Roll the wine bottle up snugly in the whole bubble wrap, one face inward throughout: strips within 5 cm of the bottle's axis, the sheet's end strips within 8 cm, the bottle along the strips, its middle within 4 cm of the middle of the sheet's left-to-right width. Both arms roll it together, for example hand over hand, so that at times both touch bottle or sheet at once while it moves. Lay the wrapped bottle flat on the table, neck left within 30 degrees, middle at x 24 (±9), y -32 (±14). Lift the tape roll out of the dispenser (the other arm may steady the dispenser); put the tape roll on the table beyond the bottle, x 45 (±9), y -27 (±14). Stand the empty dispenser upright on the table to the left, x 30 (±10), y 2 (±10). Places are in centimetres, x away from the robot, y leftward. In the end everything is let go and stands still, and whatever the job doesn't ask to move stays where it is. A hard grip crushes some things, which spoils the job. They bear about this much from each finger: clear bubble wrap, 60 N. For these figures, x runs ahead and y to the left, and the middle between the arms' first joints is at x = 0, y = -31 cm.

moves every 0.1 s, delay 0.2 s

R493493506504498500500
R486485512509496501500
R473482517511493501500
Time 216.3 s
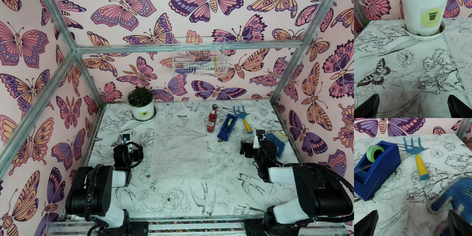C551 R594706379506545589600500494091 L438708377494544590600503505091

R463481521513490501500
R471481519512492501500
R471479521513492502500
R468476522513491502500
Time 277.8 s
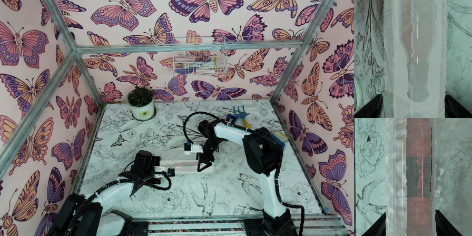C551 R522717348457579457498547588057 L478714348540573555502559420082

R501498503 L501498501
R500499503
R500498503
R500498503
R499499503
R499498503
R498498502
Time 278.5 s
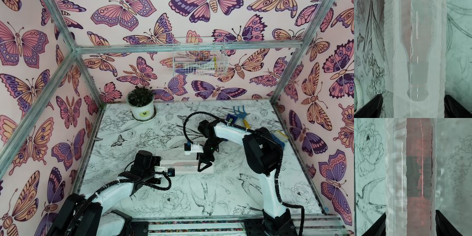C551 R523717348458580457499547588057 L478713348541573555502560420082

R498498502
R498498502
R498498502 L501499502501499500500
R498499502 L502499505502499500500
R498498502 L502501505
R498499502 L502504505
R498498501 L502506504500499500495
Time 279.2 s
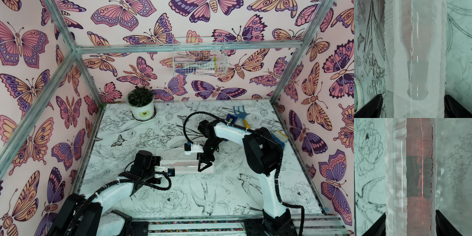C551 R523717348459580457499547588056 L478713348541573555502560420082

R498498499499499502500 L502507503499499500495
R498497497497500502500 L500509498496498500492
R498497496495500502500 L499511493493498501492
R498496492493500501500 L499510487490498501492
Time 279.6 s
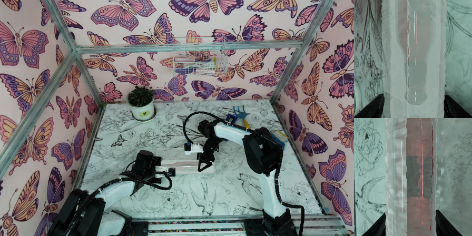C551 R523717348459581457499546589056 L479715349540573554501559419077

R498496488490500502500 L498510481487498501492
R497495484488500502500 L498509477485498501492
R497495480485501502500 L497507473485499501492
R496496479486501503500 L497506471485499500492
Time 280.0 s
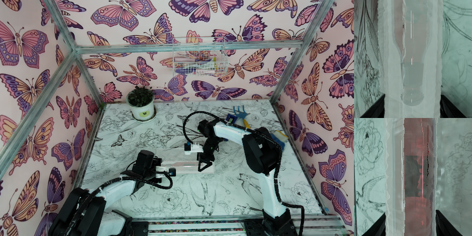C551 R523717348460580456499548588056 L479716347540576552502556417067

R497496480487501503500 L498505471485499500492
R497497481487501502500 L498505473486499500492
R498497481487501502500 L500505474487500500506
R499496485489501502514 L500505477486501500500
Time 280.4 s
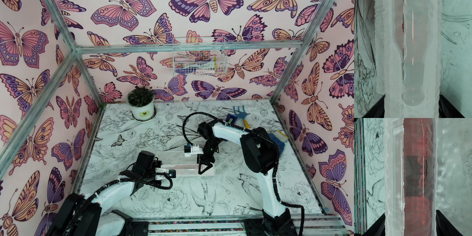C551 R523716343460576448498556583057 L479715343540579546502549413064

R500495488490501501511 L501505480485502500500
R503491496495501501522 L501506483483502500506
R504487504500501501515 L501507486482502499506
R505483515509502502509 L500509487480501499500
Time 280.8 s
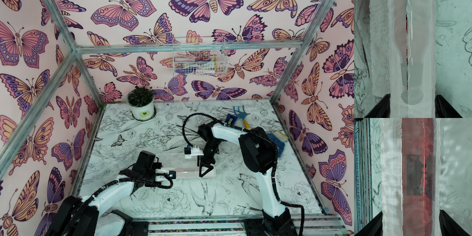C551 R524716340461573443498561580071 L479715340540583540502542409060

R506481526518502502500 L499509487478501499506
R505476529525503504500 L498508487478501500500
R502473527527504505500 L498508487478501500500
R498476519527504506500 L497508486477501500500
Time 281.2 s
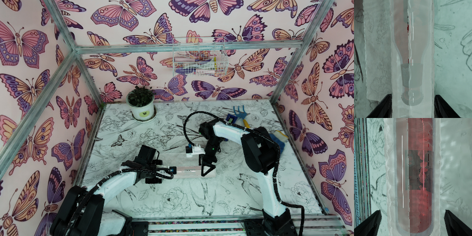C551 R527714344463578449498554584082 L480715341540587529502530405057

R495480515527504506500 L497508486477501500506
R493485511526504505500 L497508485477501500500
R491486509527503506500 L496508484477501501500
R488486508527503506500 L496508483476500501500
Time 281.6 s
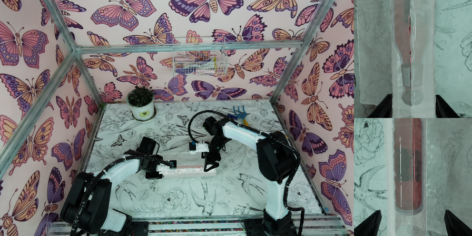C551 R530710348462588472498529596082 L480714343541590516502516401056

R488486508527503507500 L496508483476500501500
R488485510528503507500 L495507483475500501500
R488485510528503507500 L495507482475500501500
R488484510528503508500 L495507482475500501500
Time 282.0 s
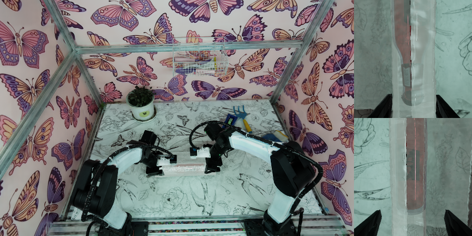C551 R530709348463593494497505600082 L480714344542591503502502400056

R487483511529503508500 L495506482475500501500
R486484512529503509500 L495506482475500501500
R484484513529503510500 L495505482475500501500
R482485514528503511500 L495504482475500501500
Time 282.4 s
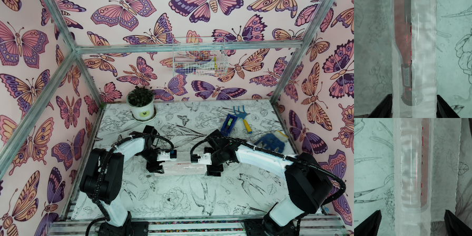C551 R531709347463591517496480598082 L480714346542590489502487401056

R481485515528502511500 L495504482475499501500
R480486515526502511500 L495503482475499501500
R480487514524501511500 L495503482474499501500
R480489513520500511500 L495504483475499502500
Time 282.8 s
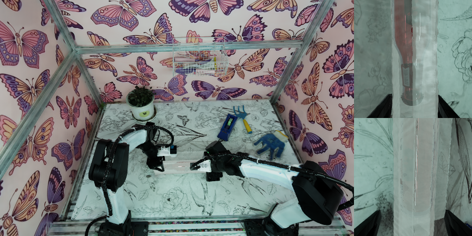C551 R530711347463585538495458590082 L481714348542587476502473404056

R481489513517499511500 L495505484476499502500
R482487512513499510500 L495505482480499502500
R484491509509499509500 L495506483483499502500
R485494505506498508500 L495507484485499502500
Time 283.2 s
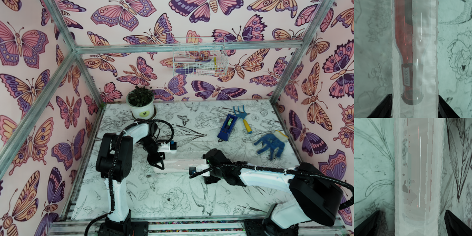C551 R528713348461577550496444583082 L481714349543583465502460408056

R487498502505498507500 L495508485485499502500
R488499501503498506500 L495509486486499502500
R488500500502498505500 L495509487487499502500
R488497501501498506500 L495510487489499502500
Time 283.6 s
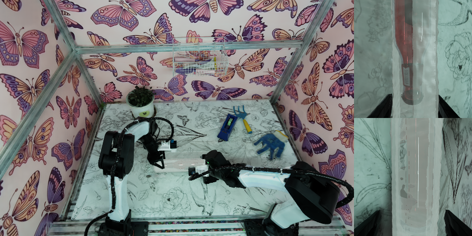C551 R527714349461575554496440580082 L481713350543582461502456410056

R488495501501498506500 L495510487489499502500
R488493501502498507500 L495510487490499502500
R488492500502498507500 L495510487490499502500
R489492500501498507500 L495510486490500502500
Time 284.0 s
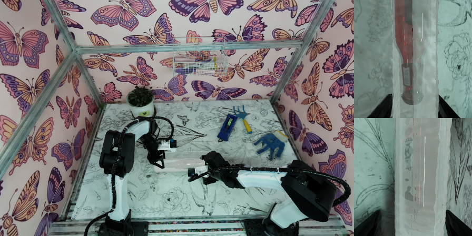C551 R527716349462575554495440580082 L481713350543581460502455411056

R489493500501498507500 L495510486490500502500
R490494500501498506500 L495509487491500502500
R492495499500499505500 L495509486492500503500
R494497498500499504500 L495509486492501504500
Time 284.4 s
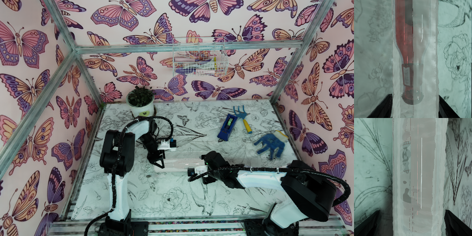C551 R526715350460573555496439579082 L481713350545580459502453412056

R497498498 L495509486492501504500
L495509486492501504500
L495509486492501504500
L495509486493501504500
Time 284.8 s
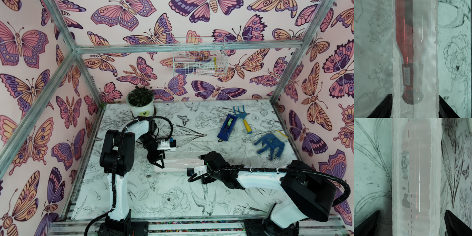C551 R524714350457572555497438578082 L481713350545579459502453412056

L495509486493501504500
L495509486493501504500
L495509486493501504500
L495509486493501504500
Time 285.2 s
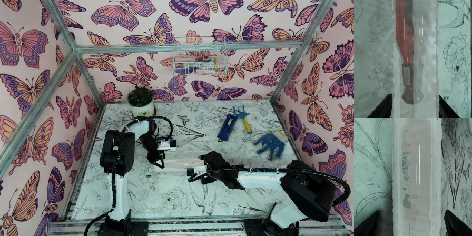C551 R524714349456572555497438579082 L481713350545579459502453412056

L495509487493501504500
L495509487493501504500
L494509487493501504500
L494509487493501504500
L494509487493501505500
L494509487493501505500
R500501502 L494509487493501505500
R498501504 L494509487494501505500
R497502508 L494509487494501505500
R497503511 L494509487494501505500
R495505511499499500495 L494508486493501504500
R495506510498499500495 L494507486492501504500
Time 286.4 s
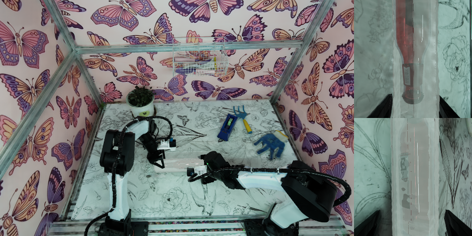C551 R524714350456571555498438579082 L481713350546578458502452412056

R495506506496499499492 L494507484490501504500
R496507501495499499492 L494506482488501505500
R498507494492500498492 L494505478486501505500
R501509488489500498492 L493503474484501505500
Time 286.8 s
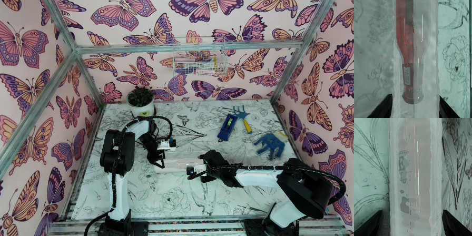C551 R524715351457573553498440580075 L481713350546578458502451413056

R501507482487500498492 L494503470483502504500
R502506478486500498492 L494502468483502504500
R502505475486500498492 L494502467484503504500
R501505474487500498492 L494503467485503504500
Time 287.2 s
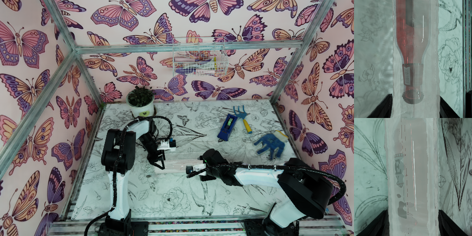C551 R524715350457575550499444583064 L481713348547574452503444417056

R501505475488499498492 L493503469486503505500
R501506476488498498492 L493502470486503505500
R501507479487497498492 L493500475487504505514
R501508480485497497495 L491498480488504505512
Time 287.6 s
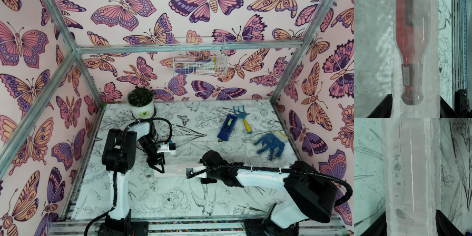C551 R524715344457579544499451587059 L481713342548569445503437423056

R502509483482497497506 L489493490494504505518
R503510485479496497500 L489483501501504503511
R502510488477496497500 L487478513510504503507
R502510490476496497500 L486475522518503502500
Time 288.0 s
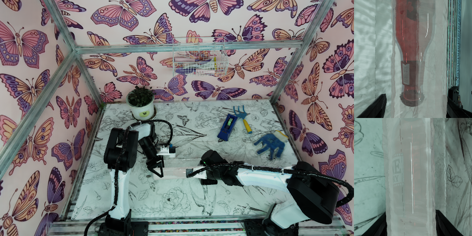C551 R523714341457583536499460591057 L480714339544566439504430428075

R501509490476496497500 L482465517517495504500
R502509490477495498500 L480455513516489505500
R502509489477495498500 L476450504512482507500
R502509489476495498506 L472453494507479508500
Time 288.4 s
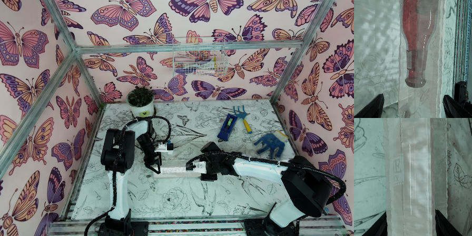C551 R523715343457588522500476597056 L475711345541575448507441420079

R502508489476495498500 L469460486504477509500
R502507488476495498500 L467463484504476509500
R502507488476495498500 L466467482505475509500
R503506488476496499500 L465469481506475509500
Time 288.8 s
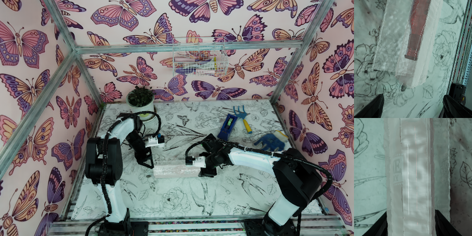C551 R523715344457590506500493600056 L466700346544583466528451417079

R503505488476496499500 L465474480506476508500
R503504488476496499500 L464477479506476508500
R502504489475496499500 L464482477506476508500
R502503489475496499500 L464485475506477509500
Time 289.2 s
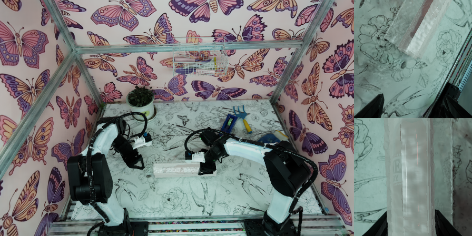C551 R523715345458590491500510600056 L455693342543589483552460425079

R503502488475496500500 L465487474506477509500
R503502488475497500500 L466488474506477509500
R503501488475497500500 L466489474506477508500
R503500488475497500500 L466490474506478508500
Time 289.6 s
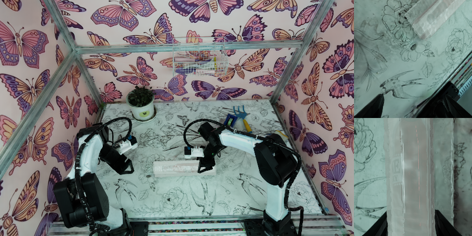C551 R523715347458587475500527596056 L442690335538593499573469439079

R504500488475497500500 L466490475507478509500
R504500488475497500500 L467491475507478509500
R503500490476498500500 L467491476507478509500
R503500491476498500500 L466491477507478509500
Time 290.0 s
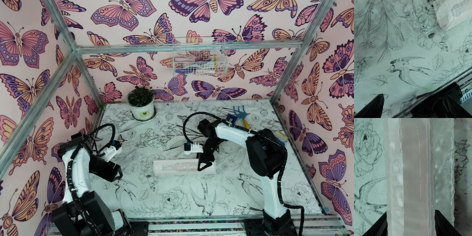C551 R523715348459582461499543590056 L430688328528595513589479459079

R503500491478498500500 L466491478507478509500
R503500491480499500500 L469492480507480509500
R503500490484499501500 L479493485506487507500
R503501491487499501500 L484493488505490507500
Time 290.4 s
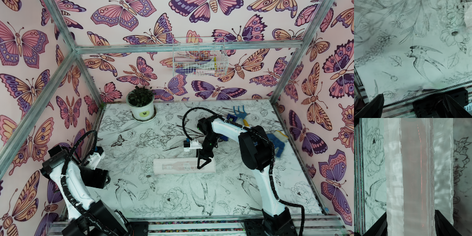C551 R522715350459575449499556583056 L418687321515596524598488484079

R502501492488499501500 L486493490505491506500
R502502492489499501500 L486493490505491507500
R502502493489499501500 L489493491505492506500
R502502493490499501500 L492494493504494506500
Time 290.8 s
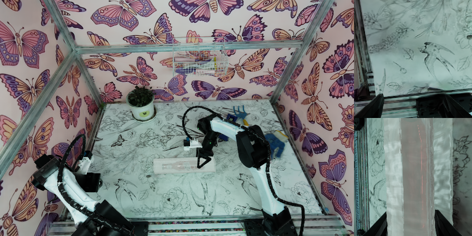C551 R522715350459572444499561579056 L411686318507596529600493498079

R502502493491499501500 L496495495504497505500
R501503493492499501500 L497495495503497504500
R501503494492499501500 L497494494503496504500
R501504495493499501500 L497494493503496503500
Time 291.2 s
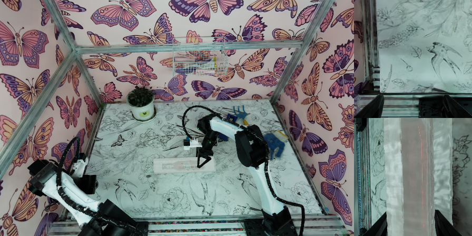C551 R522715350459571443499563578056 L407686316502595531600496506079

R501504496493500501500 L497494492503495503500
R501505496493500501500 L499494494502497503500
R501505496493500501500 L502494497502499503500
R501504496493500501500 L504494499502500503500
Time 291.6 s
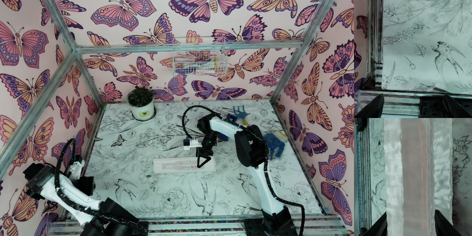C551 R522715351459571442499563578056 L405686314499595531599497512079

R501504496494500501500 L504494499502500503500
R501504495494500501500 L504494499502500503500
R501504495494500501500 L504494499502501503500
R501504495496499500500 L504496499502501503500
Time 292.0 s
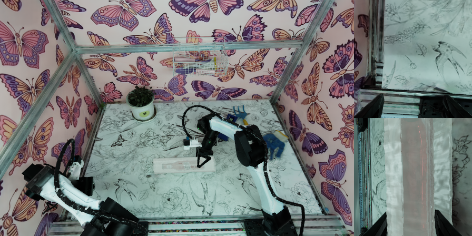C551 R522715351459570441499564577056 L405685313499595531599497512079

R501504495497499499500 L503499499
R502503496 L502501499
R502503497
R502503498
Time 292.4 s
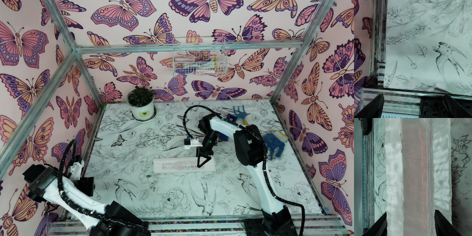C551 R522715351456567439499567574056 L405684313496594533599500512079

R502503498
R502503498
R502502498
R502502498
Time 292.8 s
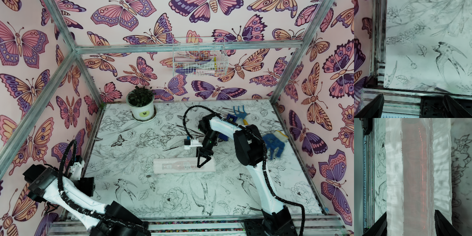C551 R522716350456566439498567574056 L405684313496594533599500512079

R502502498
R502502498
R502502499
R501502499
R501501499
R501501499
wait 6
R501500500500500500514
R501499499500500500508
R503494500500500500512
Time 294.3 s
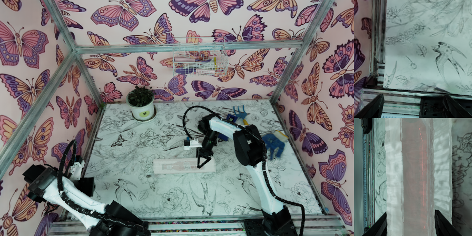C551 R523716350458567438499567574058 L405684313496594533599500511079

R504490502501500501506
R506487508505500501513
R508485514510500501509
R510481521518499501506
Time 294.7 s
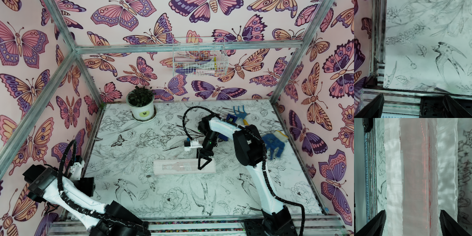C551 R523715348459566437499569572072 L405684313496594533599500511079

R511478529525500502500
R510467528523508501500
R508457526519517501500
R507449521515523500500
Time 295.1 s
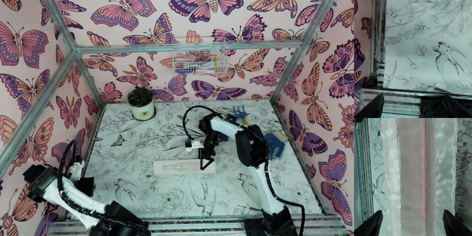C551 R527715350465574442500562579079 L405684313496594533599500511079

R506447519512526500500
R508449521511528500500
R510452523510529500500
R512457526509529500500
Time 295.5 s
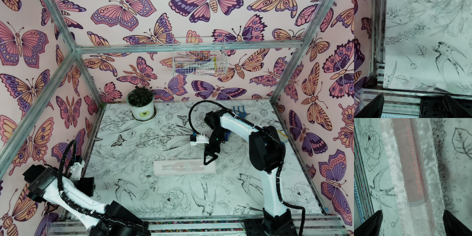C551 R532706354462583459519551584079 L405684313496594533599500511079

R512459529510529500500
R513463533511529500500
R514466535511529500500
R514469538512529500495
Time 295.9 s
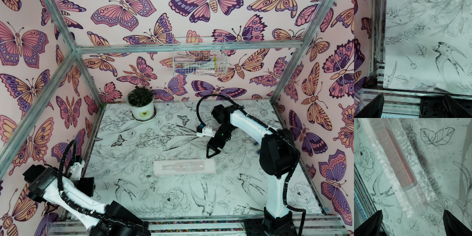C551 R538700360461588474545543578079 L405684313496594533599500511079

R514471539512529500495
R515472539513529500492
R515472540513529500492
R516471540514528500492
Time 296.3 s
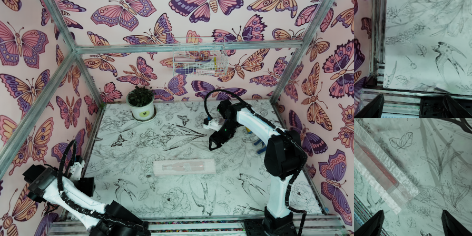C551 R544698368465593489568534565074 L405684313496594533599500511079

R516471540514528500492
R516470541515528500492
R516468542515528500492
R516467544516528500492
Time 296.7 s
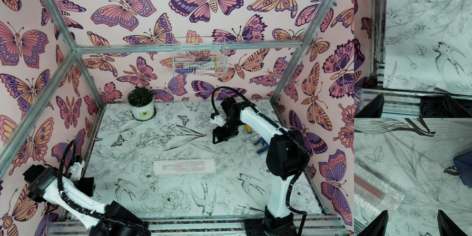C551 R551699376472596501585524546063 L405684313496594533599500511079

R517467545516528499492
R517469546516529499492
R518473544515529499492
R519478544514529498492
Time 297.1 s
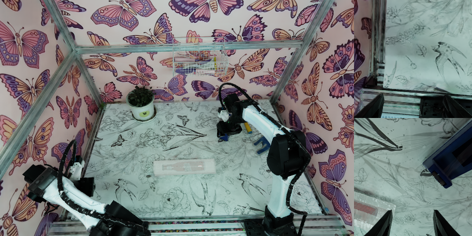C551 R557697384483598513596514524051 L405684313496594533599500511079

R519481543513528498493
R519480543513528498500
R520478542513528497500
R521479541513528497500
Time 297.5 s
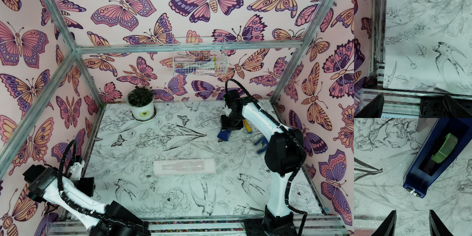C551 R564697393496597522600504499041 L405684313496594533599500511079

R520480537512527497500
R517482528511521499500
R513485524510517500500
R509486522510514501500
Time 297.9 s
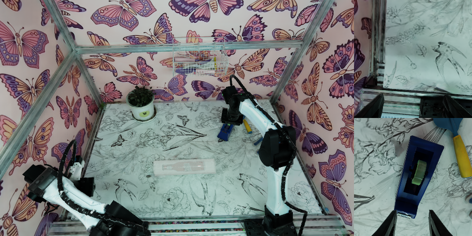C551 R569697403510596528597497474041 L405684313496594533599500511079

R506486524510512502500
R504486522510510502500
R503485521510509503500
R503484520510508503500
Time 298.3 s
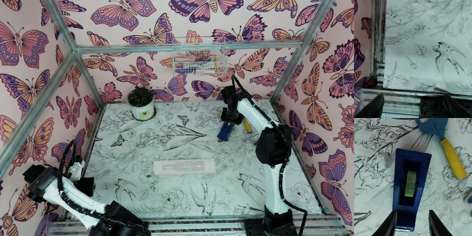C551 R572699406518594528592493462041 L405684313496594533599500511079

R502484521510507503500
R502485521510507503500
R501483519509505503500
R500482516509504504500
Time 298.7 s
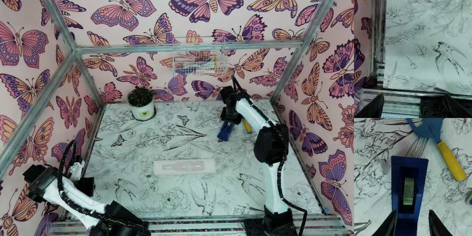C551 R573701408522594528590492456041 L405684313496594533599500511079

R499480514509502504500
R499479513508502504500
R499479513508501504500
R499480513508501504500
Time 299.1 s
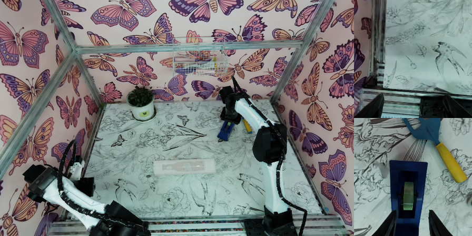C551 R574701409523593528588492454041 L405684313496594533599500511079

R499482512507501504500
R499486509506501504500
R498488507505500503500
R497492503503500503500
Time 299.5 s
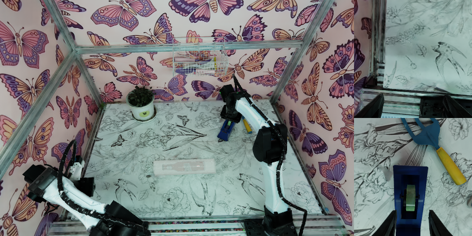C551 R574699411522592531588495453041 L405684313496594533599500511079

R497493501
R497493500
R498493499
R499493500
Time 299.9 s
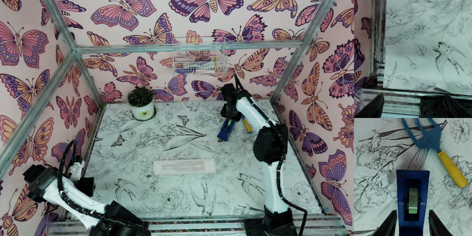C551 R574698412521592533588497452041 L405684313496594533599500511079

R500494500
R500498499
hold
hold
